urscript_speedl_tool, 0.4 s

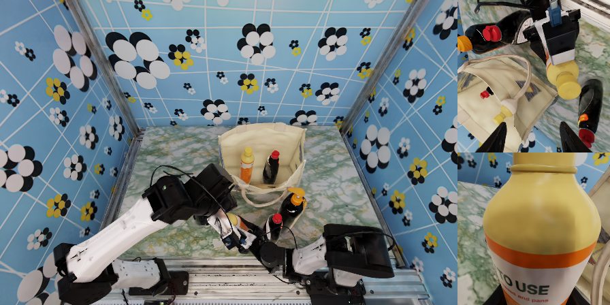R 27 782 283, -63 16 76, 65 -43 63, 45. L -9 603 272, 41 85 33, -79 51 -34, 56. Camera 898, 0 79 62, 100 0 0

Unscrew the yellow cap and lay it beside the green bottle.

speedl(in_tool([-0.001, 0.000, 0.000, 0.00, 0.00, 0.00]), a=5) # right
rq_move(254) # right
speedl(in_tool([0.025, 0.009, 0.004, -0.05, 0.04, 0.14]), a=5) # left
rq_move(99) # left
